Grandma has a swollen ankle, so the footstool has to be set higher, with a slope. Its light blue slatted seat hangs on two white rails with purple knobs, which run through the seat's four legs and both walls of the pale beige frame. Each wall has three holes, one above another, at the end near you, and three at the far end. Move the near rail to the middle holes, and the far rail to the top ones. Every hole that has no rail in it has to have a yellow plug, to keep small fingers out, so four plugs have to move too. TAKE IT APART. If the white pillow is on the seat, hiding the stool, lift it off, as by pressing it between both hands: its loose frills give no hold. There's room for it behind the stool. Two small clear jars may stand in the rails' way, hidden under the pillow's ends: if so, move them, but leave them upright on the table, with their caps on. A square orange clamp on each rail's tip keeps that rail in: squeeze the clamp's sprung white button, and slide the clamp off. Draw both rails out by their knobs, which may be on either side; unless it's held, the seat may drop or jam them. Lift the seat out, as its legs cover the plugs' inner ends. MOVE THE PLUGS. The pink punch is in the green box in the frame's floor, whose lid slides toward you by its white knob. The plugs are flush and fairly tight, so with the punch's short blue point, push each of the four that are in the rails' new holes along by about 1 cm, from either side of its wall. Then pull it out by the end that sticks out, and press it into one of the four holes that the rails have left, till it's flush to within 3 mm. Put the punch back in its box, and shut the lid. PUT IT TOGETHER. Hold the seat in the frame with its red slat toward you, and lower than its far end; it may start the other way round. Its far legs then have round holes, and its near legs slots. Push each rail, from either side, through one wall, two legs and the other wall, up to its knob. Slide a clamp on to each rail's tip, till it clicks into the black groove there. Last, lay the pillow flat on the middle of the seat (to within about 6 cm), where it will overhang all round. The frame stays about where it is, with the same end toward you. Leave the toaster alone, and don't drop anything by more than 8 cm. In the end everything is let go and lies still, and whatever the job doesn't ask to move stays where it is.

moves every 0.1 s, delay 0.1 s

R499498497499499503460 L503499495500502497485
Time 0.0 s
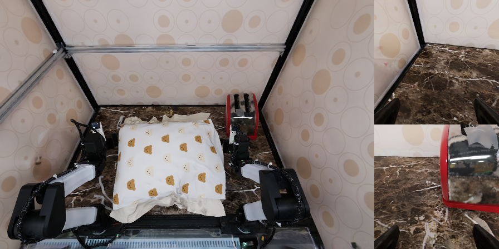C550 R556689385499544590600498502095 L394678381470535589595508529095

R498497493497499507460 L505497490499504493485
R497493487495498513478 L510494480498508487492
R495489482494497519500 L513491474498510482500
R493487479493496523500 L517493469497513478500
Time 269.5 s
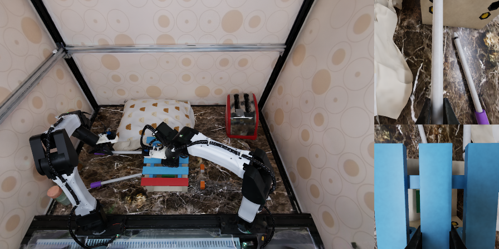C550 R476675343466592519501480598032 L407692363558581490499488401014

L504500504
L504500505
L504500505
L504501505
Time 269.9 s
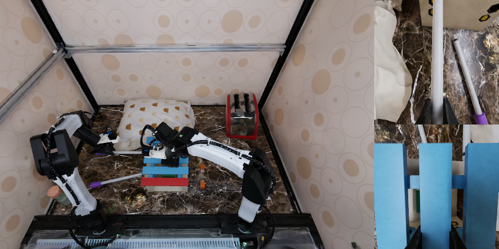C550 R476675343466592519501480598032 L408691362558581490499488401014

L504501504503500500490
L504500504
L504500504
L505500503
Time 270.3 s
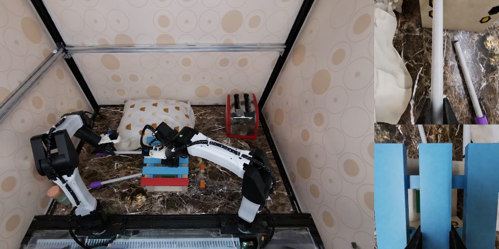C550 R476675343466592519501480598032 L410692362558581491500489401014

L504500503
L503500503
L502500503
L502500503
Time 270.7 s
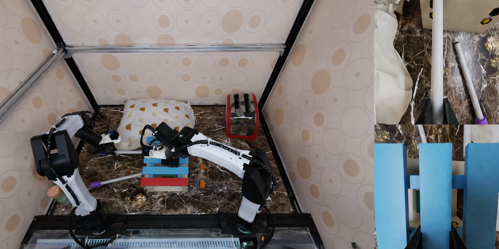C550 R476675343466592519501480598032 L410692363558581491500489401014

L501500503
L501500503
L501500502
hold
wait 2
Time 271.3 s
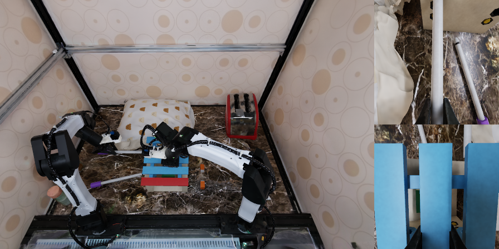C550 R476675344466592519501480598032 L411692363558581492500490400014

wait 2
L503500501500500500509
L506499502
L509499501500500499500
L510498501
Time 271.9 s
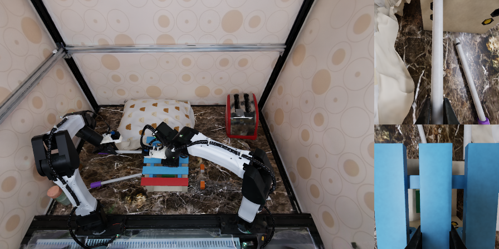C550 R476675344466592519501480598032 L412692363558581492499491400015

L509498500
L508498500
L509499500
L511499500
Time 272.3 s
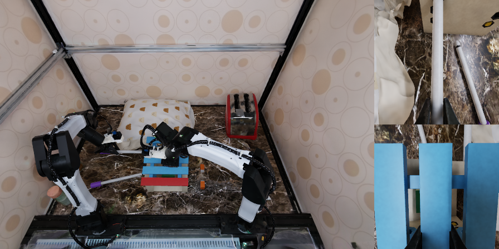C550 R476675344466592519501480598032 L414691363558581492499491400015

L511499500
L511499500
L511499500
L511499500
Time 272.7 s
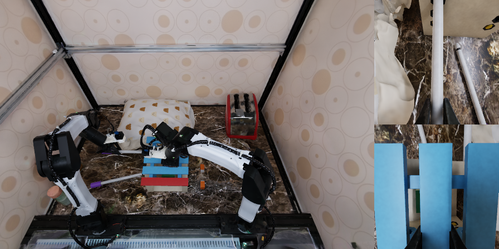C550 R476675344466592519501480598032 L416691363557581492499491400015

L510499500
L511499500
L512499500
L512499500
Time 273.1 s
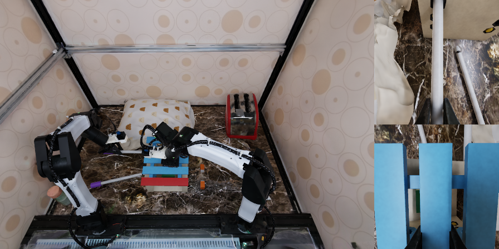C550 R476675344466592519501480598032 L418691363557582492499491400015

L512499501
L512498501
L512498501
L512498500
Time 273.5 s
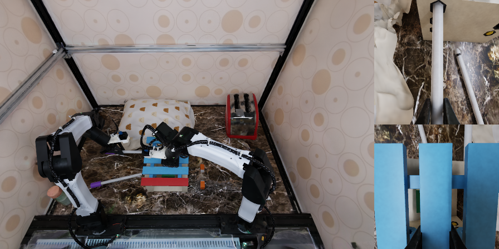C550 R476676343466592519501480598032 L420691363557582492499491400015

L512498500
L512498500
L510499500
L508500500499500499500
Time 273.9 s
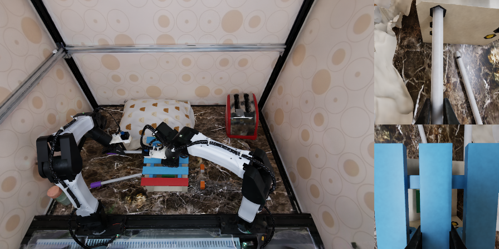C550 R476676343466592519501480598032 L422691363557582492499491400015

L507500500
L506500500
L505500500
L504499500
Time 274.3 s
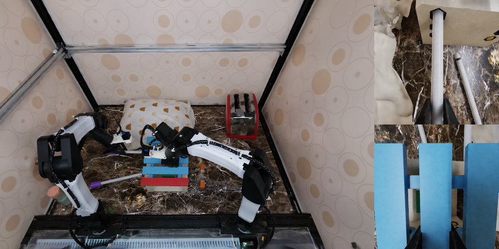C550 R476676343466592519501480598032 L423692363557582492499490400015

L504499500
L503500500
L503500500
L502500500
